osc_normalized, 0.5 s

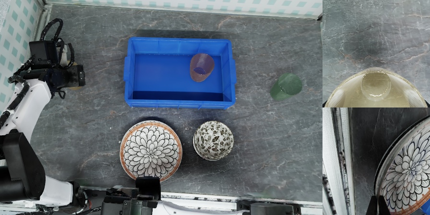R 65 76 68, 36 -1 -93, 93 9 36, 4. L 401 376 82, 47 7 -88, 14 -99 0, 79. Camera 74 53 846, 29 1 -96, 7 -100 1

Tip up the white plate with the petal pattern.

[-0.001, 0.001, 0.070, -0.007, 0.133, -0.004, 1.00, 0.007, 0.024, -0.098, 0.002, 0.006, 0.000, 0.16]
